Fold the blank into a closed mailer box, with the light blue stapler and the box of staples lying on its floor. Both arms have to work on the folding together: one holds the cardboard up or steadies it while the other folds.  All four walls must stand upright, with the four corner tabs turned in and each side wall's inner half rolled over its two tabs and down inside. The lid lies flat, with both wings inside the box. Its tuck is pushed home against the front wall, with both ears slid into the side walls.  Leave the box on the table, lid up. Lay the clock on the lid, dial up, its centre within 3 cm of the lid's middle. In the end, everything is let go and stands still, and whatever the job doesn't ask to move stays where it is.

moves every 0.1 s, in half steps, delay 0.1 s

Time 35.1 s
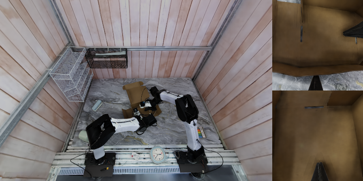C551 R519718369443580483471499596000 L507709342498583556592480534000

R516518494498500488500 L468508469502502501500
R516518494498500488500 L454506470
R516518494498500488500 L446504473502504501500
R516520494498500488500 L449502482503506499500
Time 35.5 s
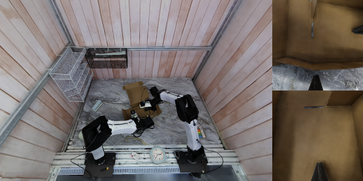C551 R519718369443580483471499596000 L500711337497583555592481534000

R516520494497500488500 L456504492501506498500
R514518493498500488500 L464510508500506500500
R516518494498500488500 L468516519498506504500
R516520494498500488500 L479514533498508504500
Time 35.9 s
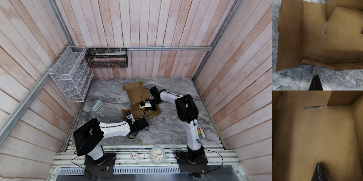C551 R519718369443580483471499596000 L493711338497584555592480534000

R516518494498500488500 L490510544501508503500
R516518494498500488500 L505508548502506501500
R516520494498500488500 L518510549502506501500
R516518494498500488500 L528506542
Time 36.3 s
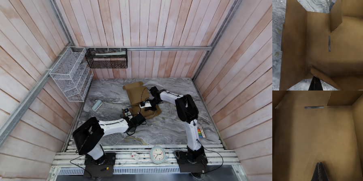C551 R519718369443580483471499596000 L491712344496584554592481535000

R516518494498500488500 L529500534503504499500
R516518494498500488500 L520500519
R516518494498500488500 L513504510
R516518494498500488500 L505508504
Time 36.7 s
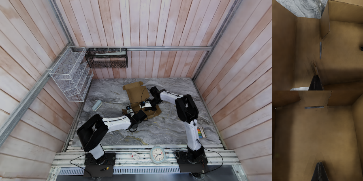C551 R519718369443580483471499596000 L494711348498583555592480534000

R516518494498500488500 L505508504
R516520494498500488500 L497500503
R516518494498500488500 L488492502502504505500
R516518494498500488500 L484476502501504509514
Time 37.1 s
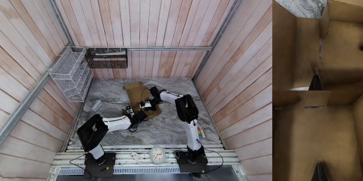C551 R519718369443580483471499596000 L494711348497583555592480534000

R514518493498500488500 L480460502499504513505
R516518494498500488500 L474446504497502516507
R516520494498500488500 L470438504498502519500
R516518494498500488500 L452454499494502524517
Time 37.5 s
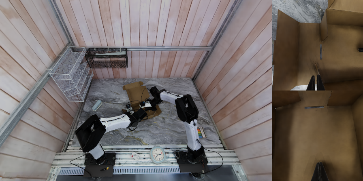C551 R519718369443580483471499596000 L493705349495584554593484533009

R516518494498500488500 L435472494493504527512
R516518494498500488500 L423484493493502527518
R516518494498500488500 L422488495495502526512
R516518494498500488500 L437490495498502521518
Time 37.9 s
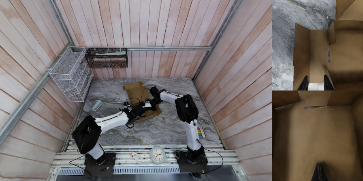C551 R519718369443580483471499596000 L485701349487585551594494534032

R516520494498500488500 L447498492498502519512
R516520494497500488500 L464504493498502514511
R516518494498500488500 L475504493500500511505
R516518494498500488500 L481502494501500509500
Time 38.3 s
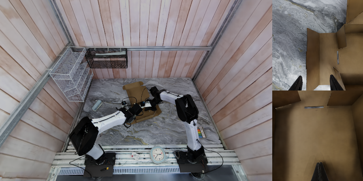C551 R519718369443580483471499596000 L481701349484585549594498534048

R516518494498500488500 L483502495501500507500
R516518494498500488500 L483502495501500507500
R516518494498500488500 L485502496501500507500
R514518493498500488500 L486500498501500507500
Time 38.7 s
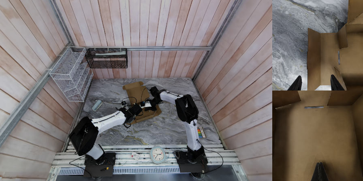C551 R519718369443580483471499596000 L480701349483585549594499534048

R516518494498500488500 L491498501
R516518494498500488500 L494498499
R516518494498500488500
R516518494498500488500
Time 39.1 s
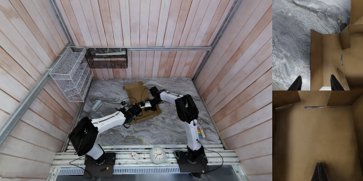C551 R519718369443580483471499596000 L479701349481584550594501533048

R516520494498500488500
R516518494497500488500
R516518494498500488500
R516518494498500488500 L514504497498500490500
R516520494498500488500 L527506494497500481500
R516518494498500488500 L547510492496502470496
R516518494498500488500 L566512489494502458500
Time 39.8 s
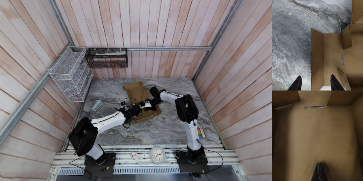C551 R519718369443580483471499596000 L479701348483585549594499533047

R516520494498500488500 L577514492495502452482
R516520494498500488500 L579514493495504452485
R516520494498500488500 L570518495495504456479
R514518493498500488500 L562520498497504462487
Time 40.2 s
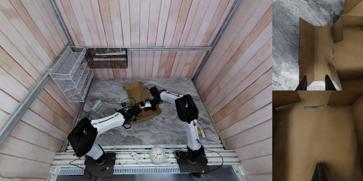C551 R519718369443580483471499596000 L486704347498588547593485533024

R516518494498500488500 L550530500497504466486
R516518494498500488500 L540538502498506469493
R516518494498500488500 L538536508498504473493
R514518493498500488500 L537530516501502477500
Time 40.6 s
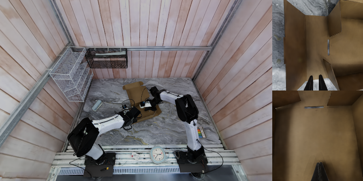C551 R519718369443580483471499596000 L488710345507589545592476532007

R516520494497500488500 L544518523502502481493
R516518494498500488500 L544514525502502486500
R514518493498500488500 L538508523500500489500
R516518494498500488500 L540500524500500489500
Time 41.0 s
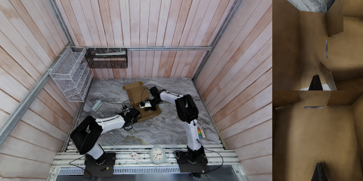C551 R519718369443580483471499596000 L491713347509588546591474532000

R516518494498500488500 L538492523501500487500
R516518494498500488500 L533490519503500488500
R516518494498500488500 L528492512500500489500
R516520494498500488500 L526494511500502489500
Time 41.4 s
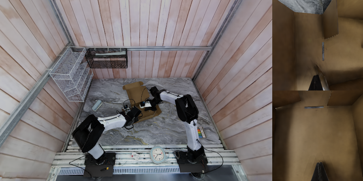C551 R519718369443580483471499596000 L492713349510588546591473532000

R516518494498500488500 L526494511500502489500
R516518494498500488500 L526496511500500489500
R516518494498500488500 L526496511500500489500
R514518493498500488500 L526496511500500489500
R516518494498500488500 L522496509499500491500
R516518494498500488500 L517498505501500494500
R516518494498500488500 L508500501
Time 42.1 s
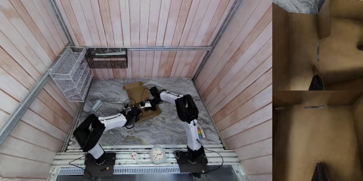C551 R519718369443580483471499596000 L495712350513587547590470531000

R516518494498500488500
R516518494498500488500
R516518494498500488500
R516518494498500488500
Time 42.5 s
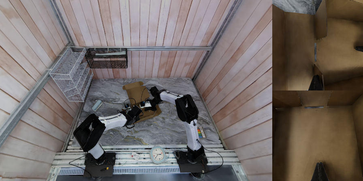C551 R519718369443580483471499596000 L495712350514587547589468532000

R516518494498500488500
R516518494498500488500 L491494496
R516518494498500488500 L484486497502502505500
R514518493498500488500 L477472497503500512514
R516518494498500488500 L473460497503498519505
R516518494498500488500 L470442500506498527506
R514518493498500488500 L468432504508500532500
R516518494498500488500 L455440498507500535515
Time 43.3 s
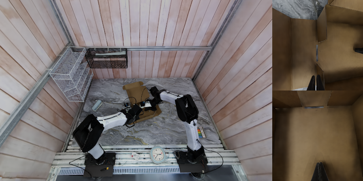C551 R519718369443580483471499596000 L494706352508587548591474533007

R516518494498500488500 L442454493505500539512
R516518494498500488500 L423470487503500543516
R516518494498500488500 L414478483503500543510
R516518494498500488500 L423488487505500539517
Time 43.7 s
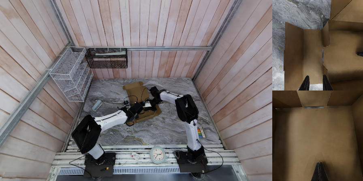C551 R519718369443580483471499596000 L487702351494587549594488533028

R516518494498500488500 L433498489505500535512
R516518494498500488500 L443522486501500529513
R516518494498500488500 L454536487499500522507
R516518494498500488500 L464552489500500515507
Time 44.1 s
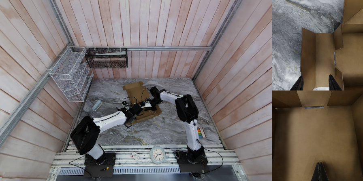C551 R519718369443580483471499596000 L482704349486586550594497533045

R516518494498500488500 L476564496500500511500
R516518494498500488500 L482560501502500510500
R516518494498500488500 L488548503503500508500
R516518494498500488500 L493522506504498506500
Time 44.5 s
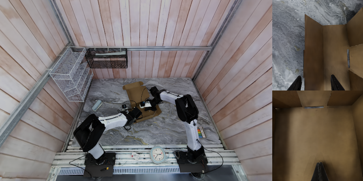C551 R519718369443580483471499596000 L480714348483586548594500533049

R516518494498500488500 L495504507504498506500
R516518494498500488500 L499488506503498508489
R516520494497500488500 L509476508504500506489
R516518494498500488500 L509472510504500506476
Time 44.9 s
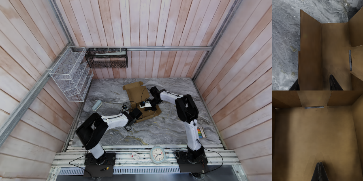C551 R519718369443580483471499596000 L482714350484586549594499533038

R516518494498500488500 L504476506503500508481
R516518494498500488500 L494488499501500509483
R516518494498500488500 L489494495501500509493
R514518493498500488500 L487496494501500509500
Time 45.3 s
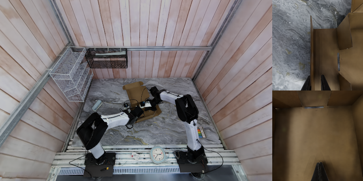C551 R519718369443580483471499596000 L484711351485585550594498533014

R516518494498500488500 L487496494501500509500
R516518494498500488500 L487496494501500509500
R516518494498500488500 L487496494501500509500
R516518494498500488500 L489496495501500509500
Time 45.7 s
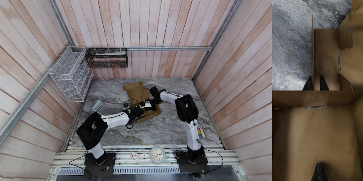C551 R519718369443580483471499596000 L484711351484585550594498533014

R516520494497500488500 L490496498499500506500
R516518494498500488500 L494498499
R516518494498500488500
R516518494498500488500 L501498503
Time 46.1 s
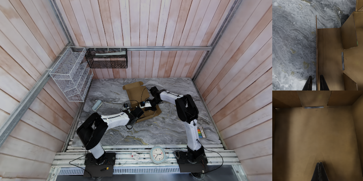C551 R519718369443580483471499596000 L482711350481585550594501533014

R516518494498500488500 L501498503
R516518494498500488500 L503498503501500498487
R516518494498500488500 L501498503501500498487
R516518494498500488500
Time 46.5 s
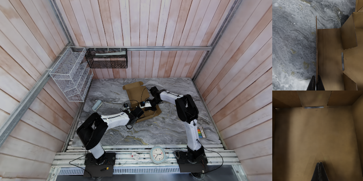C551 R519718369443580483471499596000 L482711350481585550594501533001

R516520494498500488500
R516520494498500488500
R516518494498500488500
R516518494498500488500 L503486499
R516518494498500488500 L503474497500500500500
R516518494498500488500 L513458501500498500500
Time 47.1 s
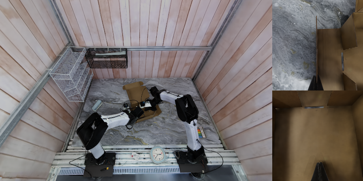C551 R519718369443580483471499596000 L482710350481585550594502533001

R516518494497500488500 L519446506499498502500
R516518494497502488500 L533446510
R516518494497500488500 L545450513501498498500
R516518494496502489500 L548470514
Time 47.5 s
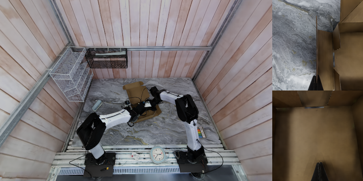C551 R519718369443580483471499596000 L488701352482585550594501533001

R517518492497500488500 L545488513
R516518494497500488500 L531498509
R516518494497500488500 L519500506499498502500
R516518494497500488500 L506502501
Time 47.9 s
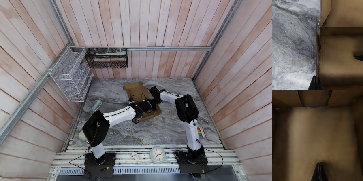C551 R519718369443580483471499596000 L494698355482585550594500533001

R516520494497502488500
R516518494496502489500
R516518494497500488500
R517520492497500488500
R516518494497502488500
